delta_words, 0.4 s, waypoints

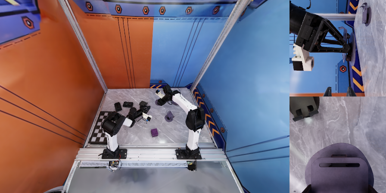R 163 750 557, -31 89 33, 75 1 66, 58. L 43 738 481, 83 2 56, -1 100 -1, 18. Camera 885, 0 76 64, 100 0 0

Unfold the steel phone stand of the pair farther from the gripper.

R left 49 up 35 near 53 ccw 5 close 16 L right 0 tipaway 0 open 1
